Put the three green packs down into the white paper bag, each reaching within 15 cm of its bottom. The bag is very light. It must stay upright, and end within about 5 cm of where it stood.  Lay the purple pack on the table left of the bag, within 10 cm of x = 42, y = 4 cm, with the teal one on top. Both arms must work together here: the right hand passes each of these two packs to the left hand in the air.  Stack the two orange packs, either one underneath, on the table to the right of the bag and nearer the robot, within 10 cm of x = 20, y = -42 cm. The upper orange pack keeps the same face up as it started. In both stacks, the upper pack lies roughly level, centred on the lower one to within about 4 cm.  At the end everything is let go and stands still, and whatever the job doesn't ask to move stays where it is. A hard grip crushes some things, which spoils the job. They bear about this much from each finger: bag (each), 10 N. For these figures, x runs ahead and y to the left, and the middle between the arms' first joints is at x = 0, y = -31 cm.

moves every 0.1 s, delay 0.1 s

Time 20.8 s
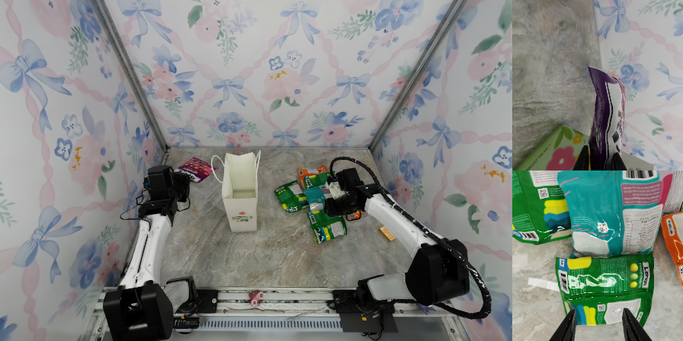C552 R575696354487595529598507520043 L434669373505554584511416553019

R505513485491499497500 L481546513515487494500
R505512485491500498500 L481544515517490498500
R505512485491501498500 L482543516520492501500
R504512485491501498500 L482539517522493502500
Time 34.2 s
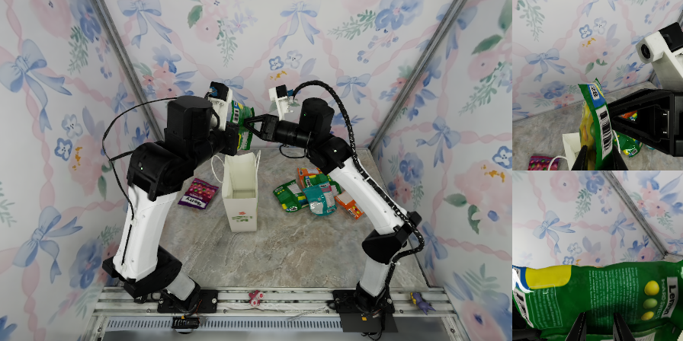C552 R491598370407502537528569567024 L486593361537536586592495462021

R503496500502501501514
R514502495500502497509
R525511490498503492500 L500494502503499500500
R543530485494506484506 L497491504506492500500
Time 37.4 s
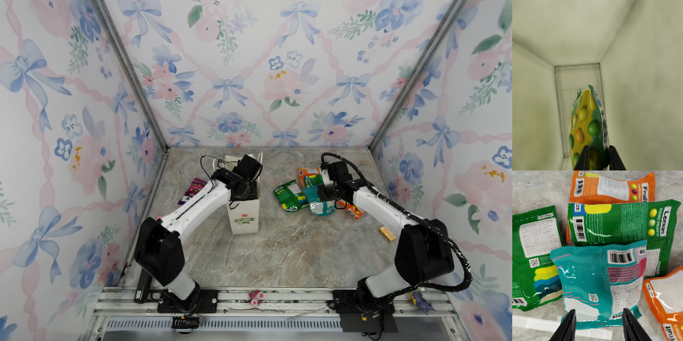C552 R572696375496586551598495518043 L491682365512589544599486500018

R501503495 L491502506504499503500
R500501497 L490501503503498504500
L489502501501498504500
L488502500501498505500
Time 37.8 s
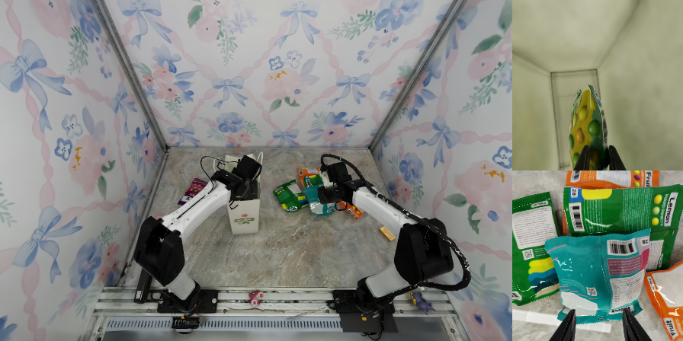C552 R573697373497588548598494518043 L492683367514588546599484499018

L488503499501498505500
L488503499501498505500
L490501499501499504500
L493498501
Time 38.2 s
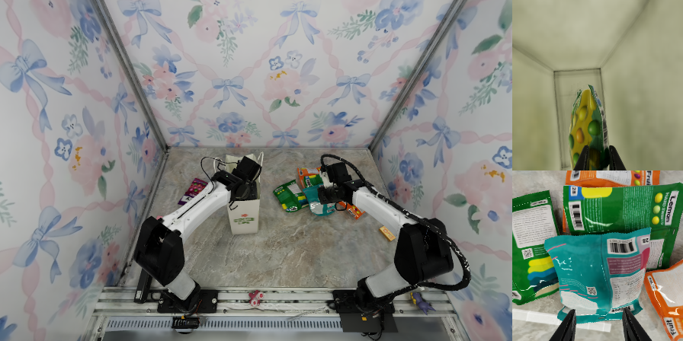C552 R573698373497588547598494518043 L491684367512588546599487500018

L495498500
L497499499
hold
hold
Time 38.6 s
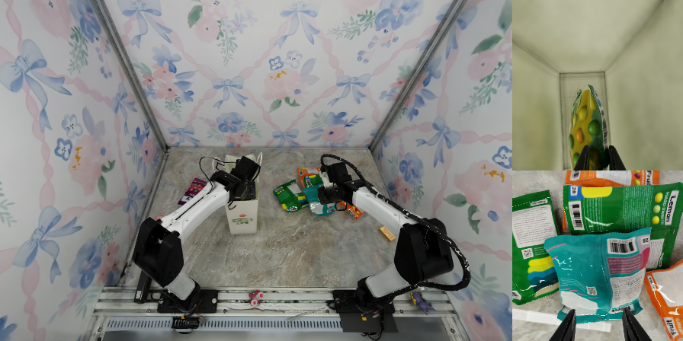C552 R573698373497588547598494518043 L489683368510587548599488500018

hold
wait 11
R502506503 L501501499499500500527
R504513505501500499500 L501501500499500500527
R503520508 L501501500500500500514
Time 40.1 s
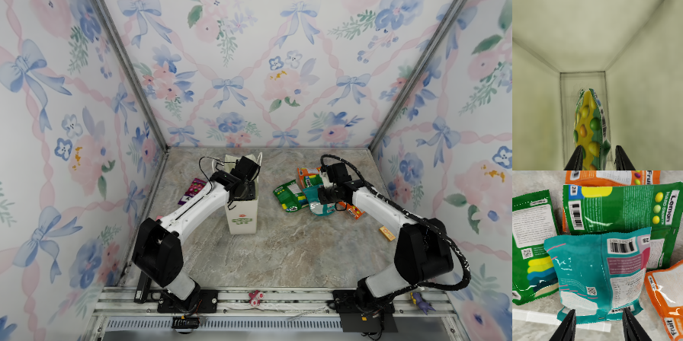C552 R573698373497588547598494518043 L489683367510587547599489500037

R502523511
R500524513 L501491499
R500525512 L501481499
R501525512 L501463498
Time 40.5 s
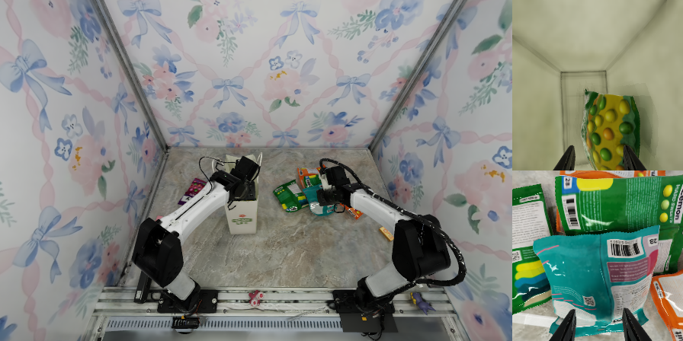C552 R573703374497588548598494517043 L489683367510588547599489500044

R500525512 L502448499
R500527513 L502440498
R500530513 L501443495
R500524510 L498445491501501503500
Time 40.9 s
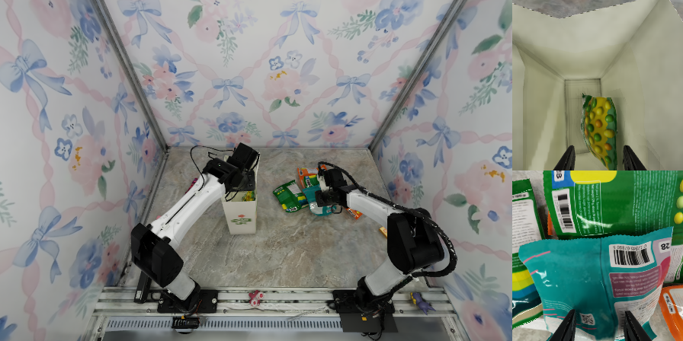C552 R573710377497587549598494517043 L489661368513585552599486500044

R501518507 L496448489504502506500
R501509501498500499479 L494443486511504508500
R502505499498500499479 L494436486517506509500
R502504498498500499488 L493438488519506510500
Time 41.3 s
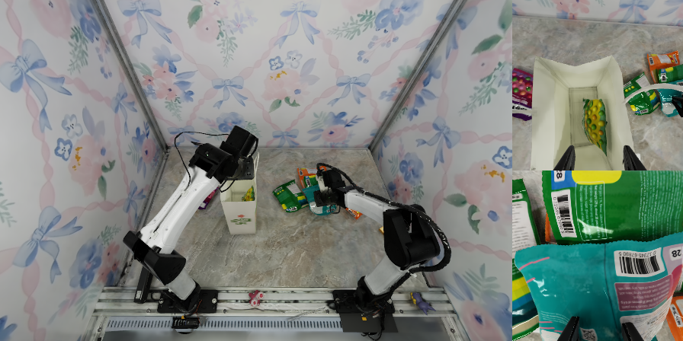C552 R573711379497587550598494517029 L488643365513580558599487496044

R500502496 L491438490520505509500
R501493495 L491449493517504507500
R501484493 L493461496513503506500
R501463493 L496479499508502505500
